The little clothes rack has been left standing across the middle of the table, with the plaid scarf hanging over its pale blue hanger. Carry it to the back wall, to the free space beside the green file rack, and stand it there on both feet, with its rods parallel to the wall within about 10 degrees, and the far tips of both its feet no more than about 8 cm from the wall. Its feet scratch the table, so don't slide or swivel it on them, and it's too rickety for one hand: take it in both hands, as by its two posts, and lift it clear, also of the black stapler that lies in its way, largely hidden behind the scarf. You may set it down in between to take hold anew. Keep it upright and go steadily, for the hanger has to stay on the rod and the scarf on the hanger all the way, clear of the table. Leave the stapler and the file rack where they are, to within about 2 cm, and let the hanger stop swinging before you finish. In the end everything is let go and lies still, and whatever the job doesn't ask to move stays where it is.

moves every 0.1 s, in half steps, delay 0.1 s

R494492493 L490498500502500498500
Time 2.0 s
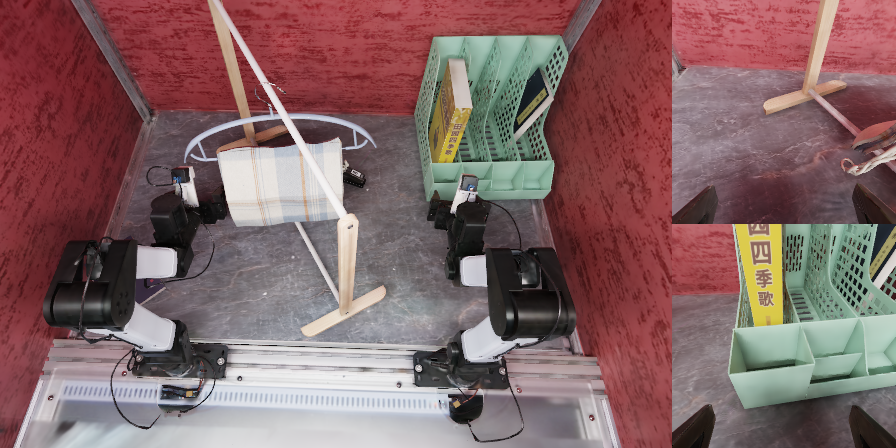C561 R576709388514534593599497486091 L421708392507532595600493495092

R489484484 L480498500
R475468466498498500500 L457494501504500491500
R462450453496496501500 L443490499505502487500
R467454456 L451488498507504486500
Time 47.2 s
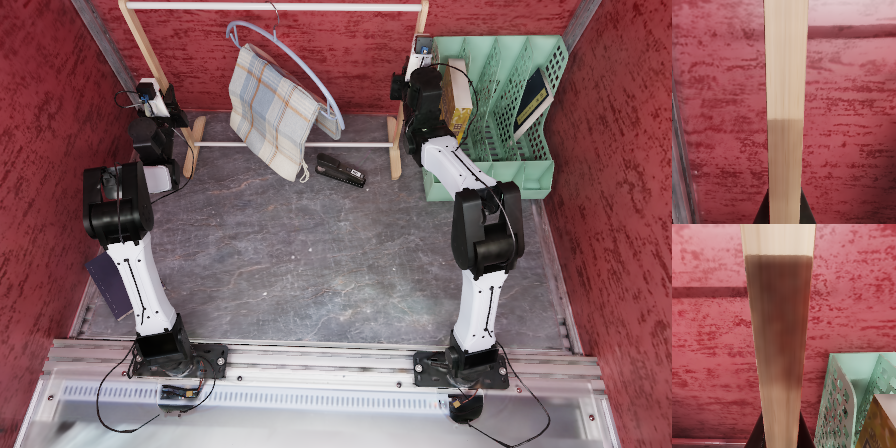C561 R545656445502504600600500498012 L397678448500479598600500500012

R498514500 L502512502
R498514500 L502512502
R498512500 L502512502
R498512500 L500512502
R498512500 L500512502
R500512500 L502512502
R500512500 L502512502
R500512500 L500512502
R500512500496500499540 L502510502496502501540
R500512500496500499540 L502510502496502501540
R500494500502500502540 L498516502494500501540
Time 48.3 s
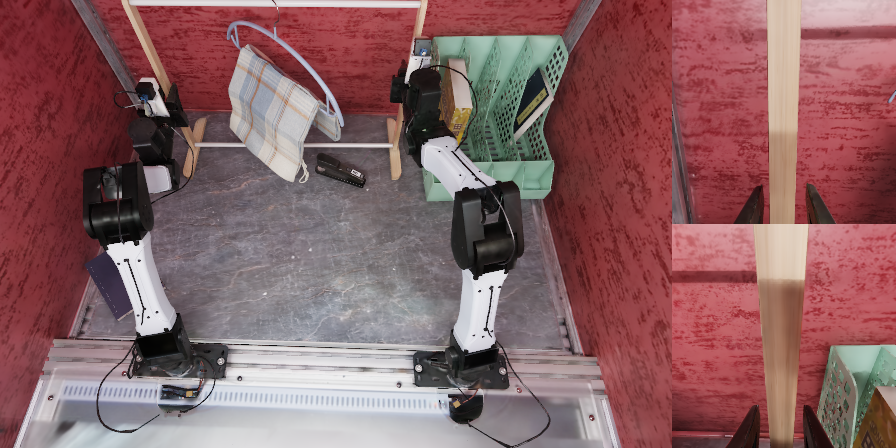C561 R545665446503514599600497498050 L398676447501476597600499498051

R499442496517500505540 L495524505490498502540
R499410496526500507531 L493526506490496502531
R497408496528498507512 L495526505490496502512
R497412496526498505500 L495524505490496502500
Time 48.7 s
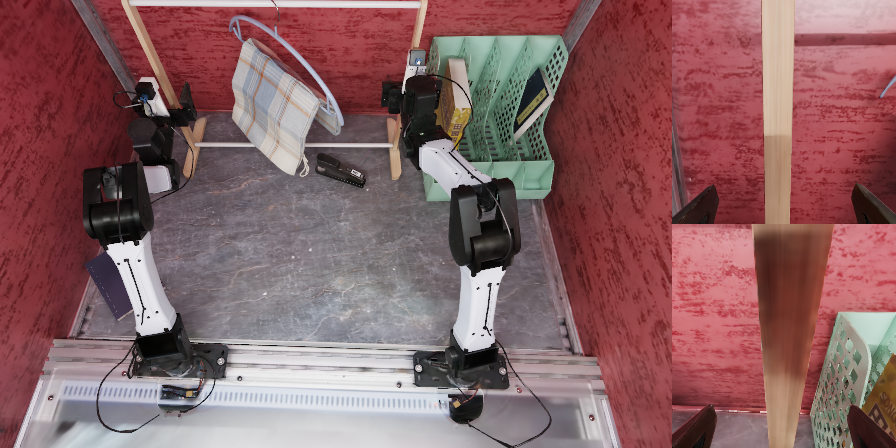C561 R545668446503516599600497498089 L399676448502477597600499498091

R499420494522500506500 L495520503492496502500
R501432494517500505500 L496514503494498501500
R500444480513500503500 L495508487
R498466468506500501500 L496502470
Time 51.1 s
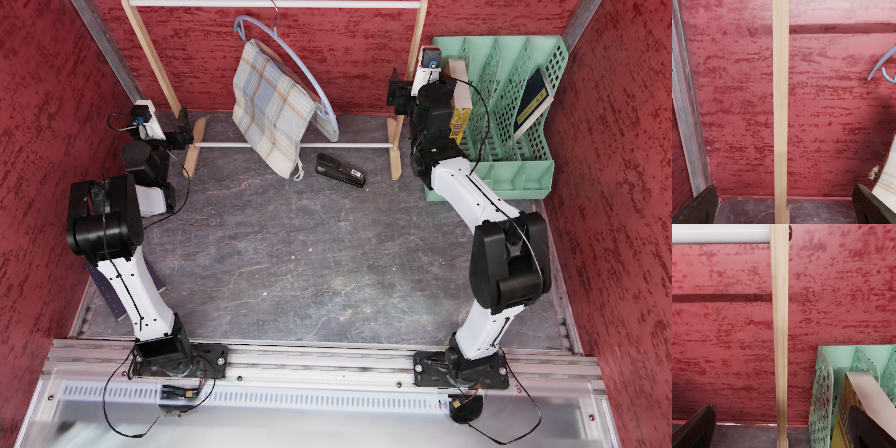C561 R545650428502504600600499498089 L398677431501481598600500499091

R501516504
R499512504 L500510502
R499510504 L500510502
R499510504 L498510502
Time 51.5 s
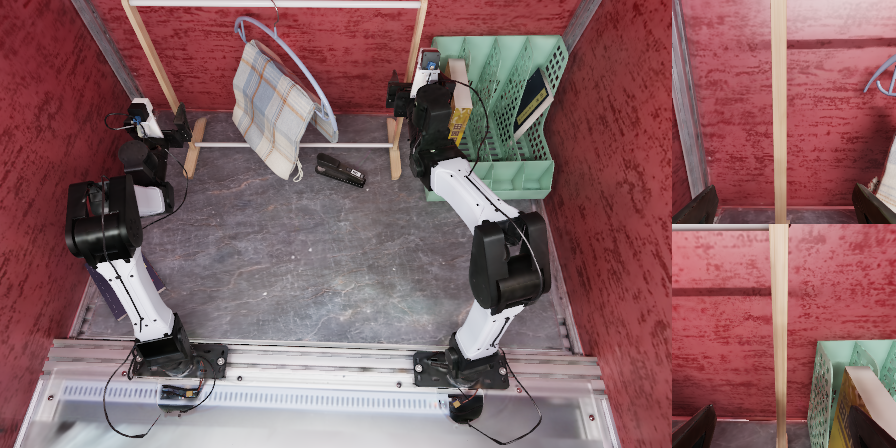C561 R545651428503505600600499497089 L398676431501479598600501499091

R498510502 L498510502
R499510504 L498510502
R498508502 L498510502
R498508502 L498510502
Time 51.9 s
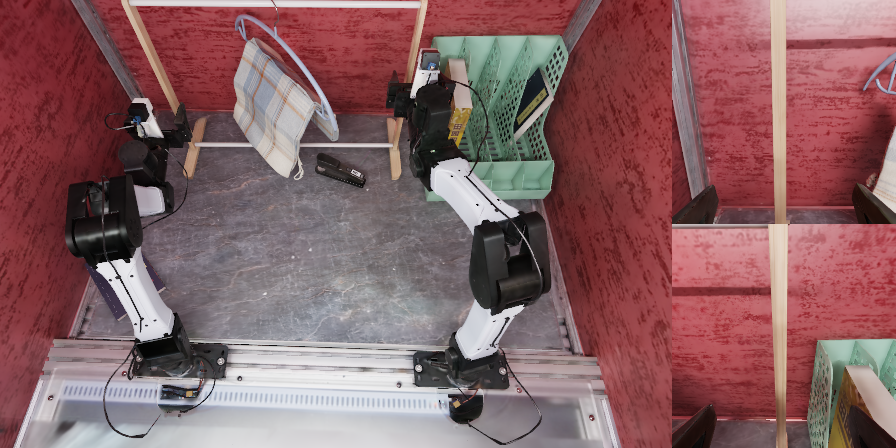C561 R545651428503505600600499497089 L398676431502479598600501499091

R498506502 L498510502
R498504502 L498510502
L500510502
L500508502
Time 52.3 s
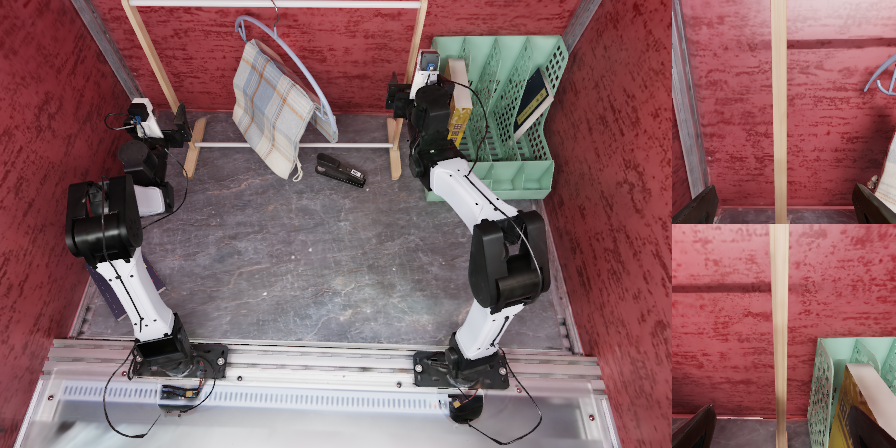C561 R545652428503506600600499497089 L398676431501479598600501499091

L500508502
L500508502
L500508502
L500508502
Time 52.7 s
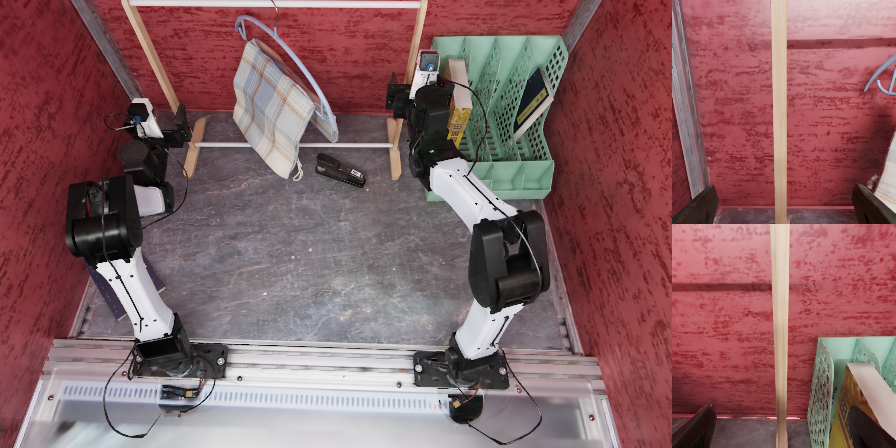C561 R545652428503506600600499497089 L398676431501479598600501499091

L500508502
L500506502
L500504502
hold
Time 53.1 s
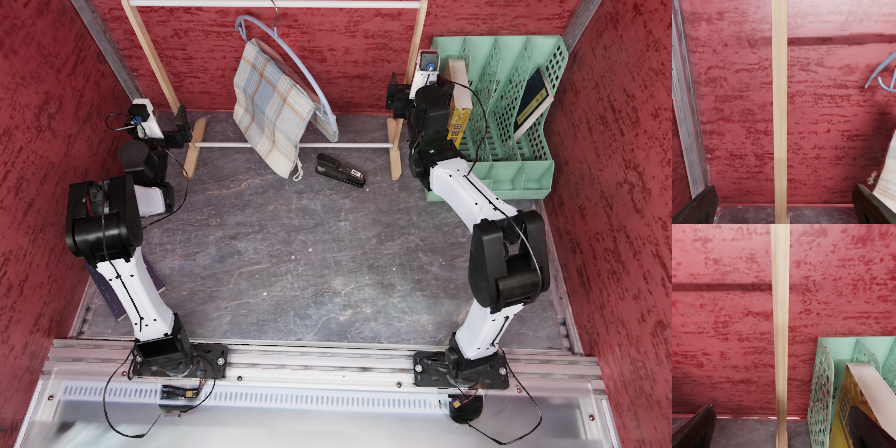C561 R545652428503506600600499497089 L398677431501480598600500499091

hold
hold
hold
hold
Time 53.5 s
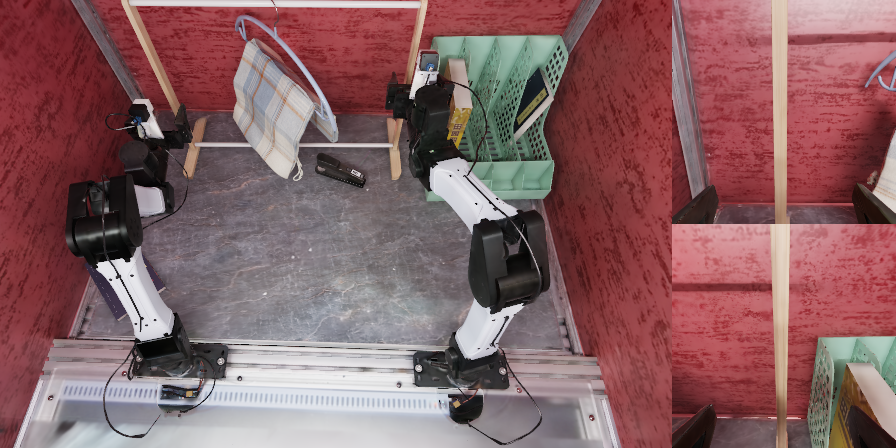C561 R545652428503506600600499497089 L398677431501480598600500499091

hold
hold
hold
hold
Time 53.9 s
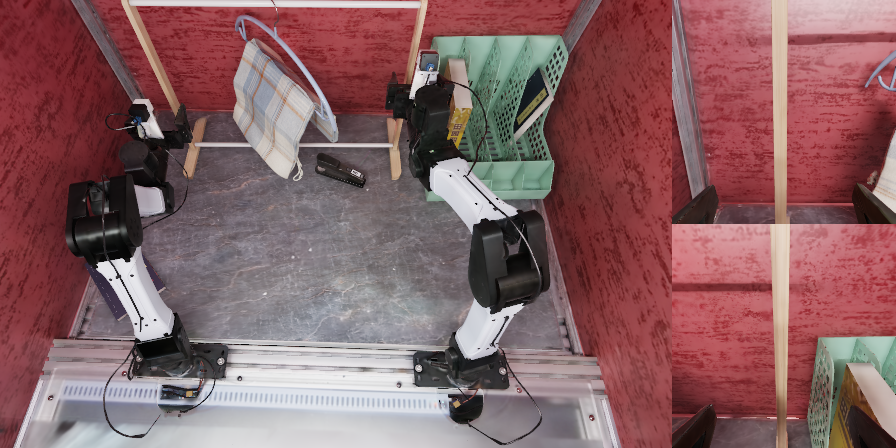C561 R545652428503506600600499497089 L398677431501480598600500499091

hold
hold
hold
hold
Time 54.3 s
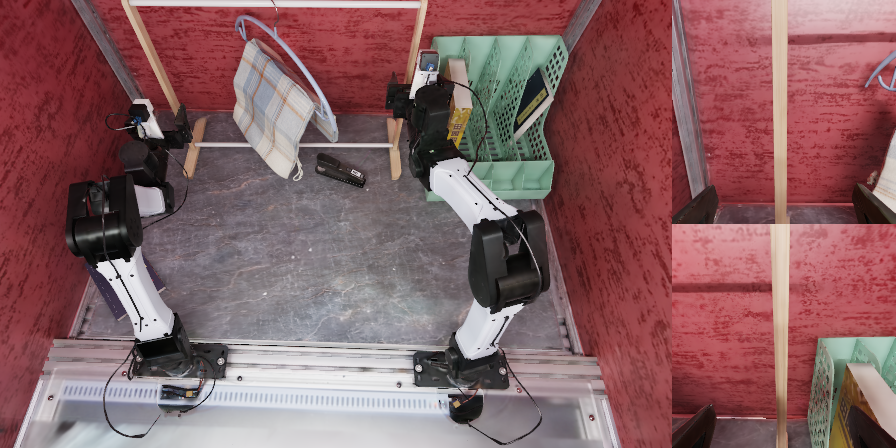C561 R545652428503506600600499497089 L398677431501480598600500499091

done
